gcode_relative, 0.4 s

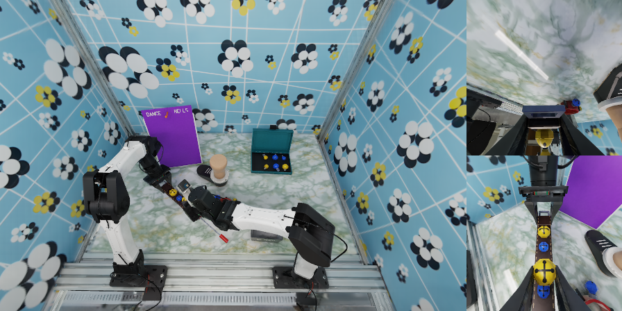R 235 130 168, 50 68 -54, 79 -61 -3, 29. L 322 247 115, -23 -28 -93, 79 -62 -1, 40. Camera -110 -53 880, 63 1 -78, 1 -100 0

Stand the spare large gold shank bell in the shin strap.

T1 G91 G1 X-2.0 Y1.3 Z-9.8 A-0.6 B0.2 C0.4 S0.0
T2 G91 G1 X0.0 Y0.0 Z0.0 A0.0 B0.0 C0.0 S0.0
